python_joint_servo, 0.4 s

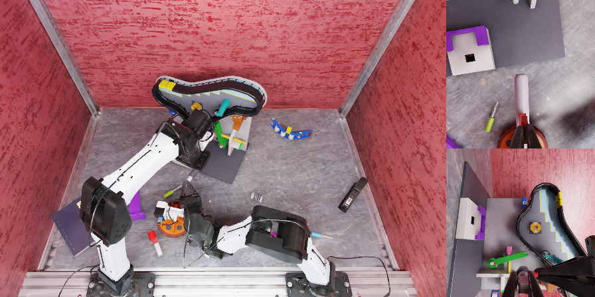R joints 73 123 58 63 59 -89, 280 114 150, 97 25 0, 0 2 100, 9. L joints -33 106 100 -67 -1 -3, 347 80 183, 25 -15 -96, -50 -87 1, 5. Camera -132 21 962, 57 -3 -82, -1 -100 3
right.servo_j([1.274, 2.143, 1.011, 1.102, 1.021, -1.549])
right.gripper.move(0.009)
left.servo_j([-0.580, 1.852, 1.747, -1.172, -0.018, -0.061])
left.gripper.move(0.005)

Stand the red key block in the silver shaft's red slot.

right.gripper.move(0.000)
left.servo_j([-0.571, 1.844, 1.722, -1.153, -0.013, -0.050])
left.gripper.move(0.000)
